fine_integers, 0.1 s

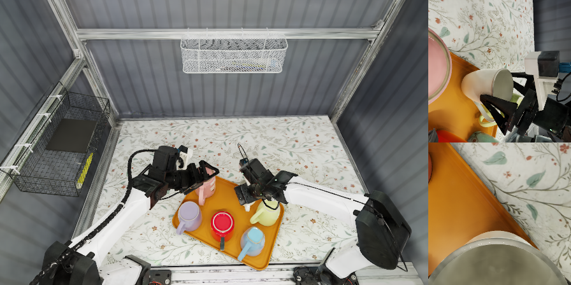R 284 -73 91, 43 18 -88, 38 -92 0, 81. L 279 80 201, 35 -77 -53, -4 -58 82, 97. Camera -118 60 882, 63 -1 -78, -2 -100 -1
28377,-7313,9112,-28991,-5774,-7210,8106,27932,8036,20075,21529,1619,4109,9740

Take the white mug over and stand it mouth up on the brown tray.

28466,-7227,9436,-28914,-5617,-7311,3988,27931,8037,20072,21503,1627,4125,9728
